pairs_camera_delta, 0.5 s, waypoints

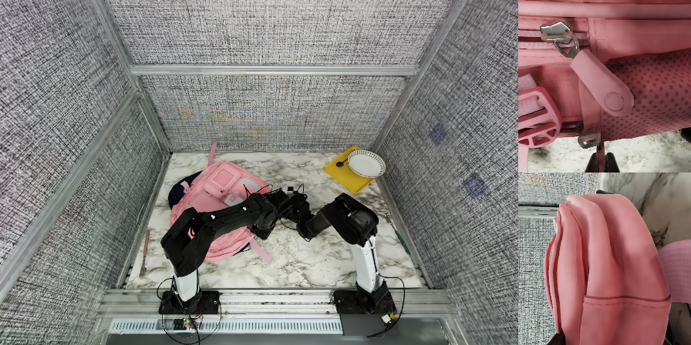R 27 125 959, -78 -31 54, 21 68 70, 54. L 24 228 859, 5 49 87, 57 -73 38, 5. Camera 886, 0 -64 -77

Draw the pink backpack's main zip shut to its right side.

R: position x=+1 y=+4 z=+2 rotation rx=-0.3 ry=+0.9 rz=-0.6 grip=-39 | L: position x=+5 y=-6 z=+1 rotation rx=+1.5 ry=+1.1 rz=-0.8 grip=-5
